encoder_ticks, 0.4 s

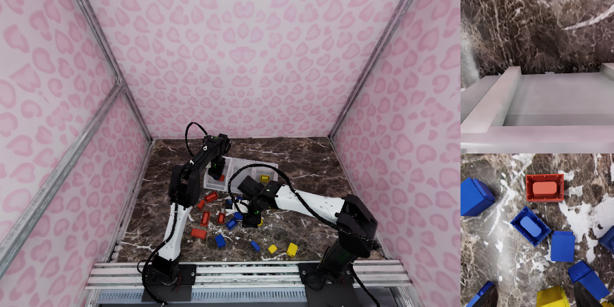R joints 53 97 69 -46 -12 -29, 194 4 85, -1 34 -94, 99 -11 -6, 70. L joints -22 139 126 -77 -2 -99, 438 133 46, 0 3 -100, 98 -22 -1, 42. Camera -116 58 889, 64 1 -77, -1 -100 -1
2646,3148,2838,1521,1914,1714,70,1792,3627,3483,1169,2030,920,42

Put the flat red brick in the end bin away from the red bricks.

2694,3267,2862,1736,1909,1778,71,1793,3624,3481,1177,2050,910,0
